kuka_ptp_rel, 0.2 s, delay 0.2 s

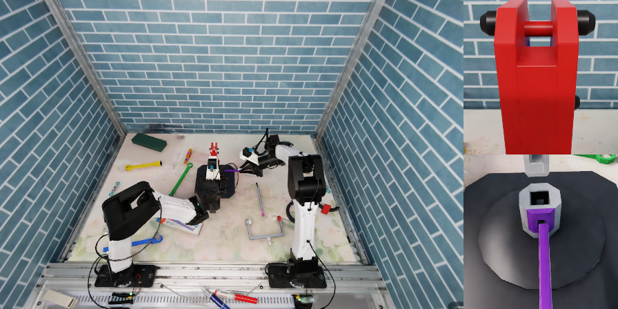R joints 6 126 92 -48 -60 -80, 418 -117 93, -1 87 -49, 100 1 -1, 12. L joints -56 111 52 62 -57 2, 371 0 197, 100 1 2, 1 -100 0, 22. Camera -151 -63 861, 65 -1 -76, 0 -100 1

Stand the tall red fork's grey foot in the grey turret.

R: GRIP(0.0)
L: PTP_REL {A1 0.02, A2 1.00, A3 -0.17, A4 1.17, A5 -0.05, A6 -0.19}
L: GRIP(9.7)
